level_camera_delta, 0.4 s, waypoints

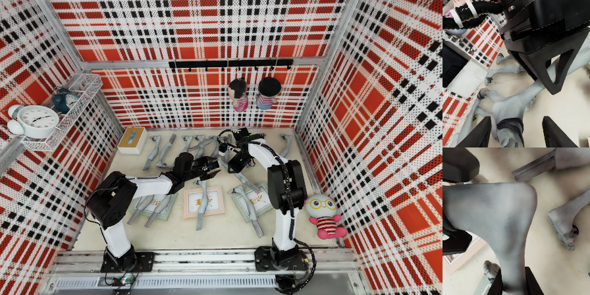R 37 774 499, -42 91 4, 54 22 81, 22. L -36 741 508, 77 35 53, 29 54 -79, 53. Camera 876, -1 77 64, 100 2 0

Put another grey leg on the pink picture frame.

R503500499500502498481 L446495474487498502511
